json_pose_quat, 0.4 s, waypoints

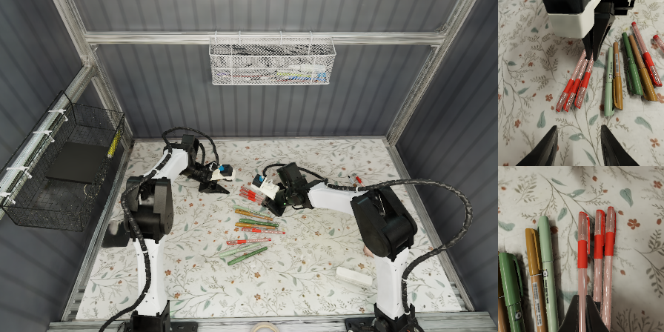R 402 -2 29, 31 56 -77, 88 -48 1, 8. L 440 131 89, 0 -75 -66, -96 19 -22, 45. Camera -134 61 877, 64 -1 -77, -2 -100 -1
{"right": {"position": [0.402, -0.002, 0.029], "rotation": [0.171, -0.808, -0.481, -0.295], "gripper": 0.008}, "left": {"position": [0.440, 0.131, 0.089], "rotation": [0.245, 0.544, -0.730, 0.331], "gripper": 0.045}}

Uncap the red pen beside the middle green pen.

{"right": {"position": [0.397, -0.041, 0.078], "rotation": [0.225, -0.737, -0.571, -0.281], "gripper": 0.004}, "left": {"position": [0.432, 0.080, 0.078], "rotation": [0.252, 0.519, -0.749, 0.328]}}
